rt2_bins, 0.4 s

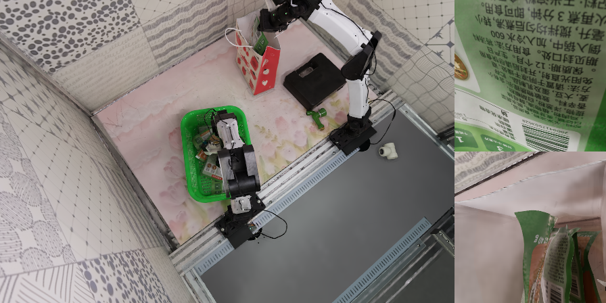R 502 -158 265, 55 14 -82, -29 -89 -35, 3. L 188 215 41, -31 12 -94, 50 -82 -27, 73. Camera -15 389 1033, 24 -19 -95, -59 -81 1

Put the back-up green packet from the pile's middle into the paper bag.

0 128 128 127 126 128 126 255 128 128 128 129 128 128 44
